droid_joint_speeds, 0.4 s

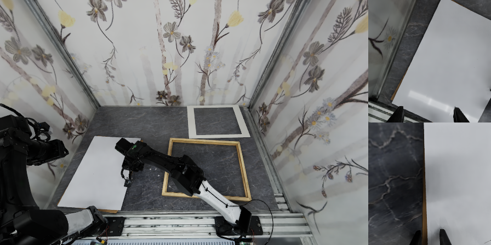R joints 60 150 136 -56 -9 -115, 260 218 17, 2 36 -93, 5 93 36, 16. L joints 35 74 84 -79 6 12, 227 449 248, 35 14 -93, 37 -93 0, 50. Camera -60 -60 803, 64 -1 -77, -1 -100 1

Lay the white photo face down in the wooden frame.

[0.00, 0.00, 0.00, 0.00, 0.00, 0.01, 1.00, 0.00, 0.00, 0.00, 0.00, 0.00, 0.00, 0.46]
